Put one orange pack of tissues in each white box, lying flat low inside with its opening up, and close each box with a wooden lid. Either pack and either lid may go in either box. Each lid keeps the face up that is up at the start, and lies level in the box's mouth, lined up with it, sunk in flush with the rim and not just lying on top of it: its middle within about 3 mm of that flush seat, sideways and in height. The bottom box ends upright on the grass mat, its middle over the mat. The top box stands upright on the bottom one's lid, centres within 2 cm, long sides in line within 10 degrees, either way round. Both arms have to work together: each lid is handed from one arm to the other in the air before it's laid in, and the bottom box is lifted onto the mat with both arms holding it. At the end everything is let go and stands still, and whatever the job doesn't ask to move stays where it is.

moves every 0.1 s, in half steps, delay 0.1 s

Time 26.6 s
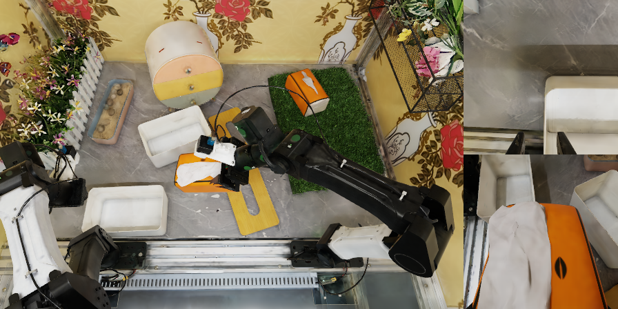C563 R490660321429570504506501600078 L402679308498597525600500506027

L506530502500500492500
L509546498498500491500
L509558496496502493500
L507560496497502495500
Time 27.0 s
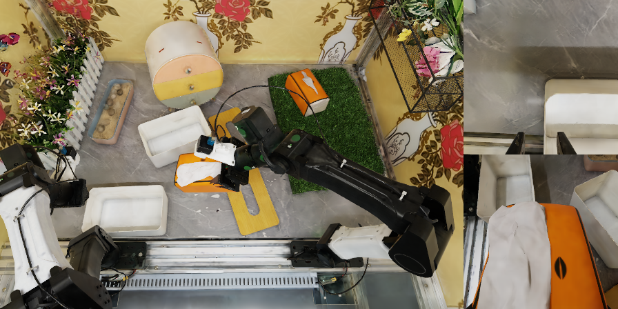C563 R490660321429570504506501600078 L402683309500596526600498507027

L504556499
L504544499
L502534501
L502522499
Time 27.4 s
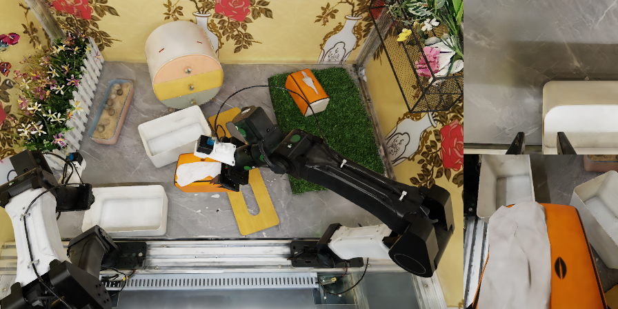C563 R490660321429570504506500600078 L403690309501597525600497507027

L505516497
L506516493
L509516492
L509516492497502495474
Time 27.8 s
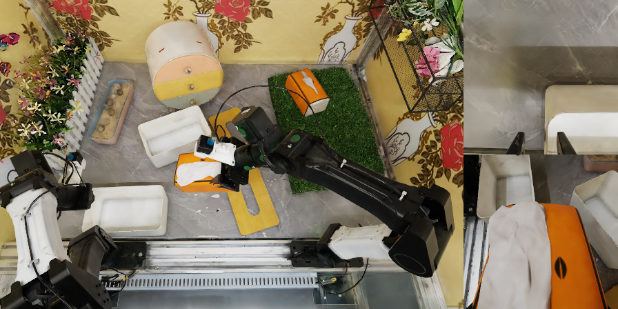C563 R490660321429570504506500600078 L402690310501596527600498507027

L509516490497500495474
L507512491497500497491
L505512491
L505510491
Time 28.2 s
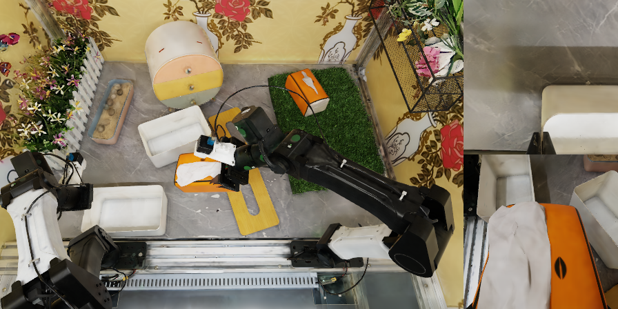C563 R490660321429570504506500600078 L403691310502596527600496507002

L505512491
L505510491
L505512491
L510508501
L516504511
L536500527494502498499
L549494539
L563492543496498501499
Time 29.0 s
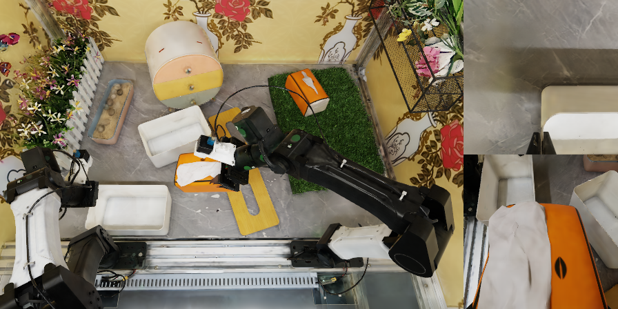C563 R490660321429570504506500600078 L407690313504596528600495501002

L500500500500500500499
L500500500500500500499
L479500492
L488500490
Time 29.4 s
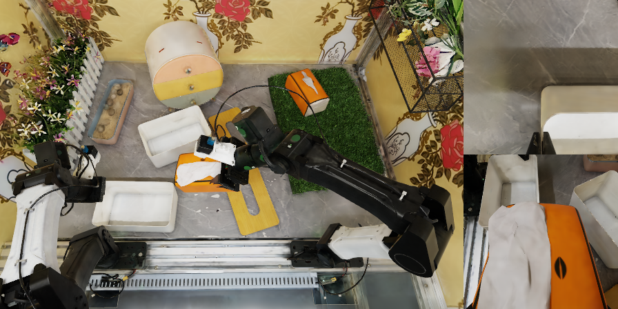C563 R490660321429570504506500600078 L410691315506596528600494500002

L492500491
L492500491
L494500492
L494500492496504505499
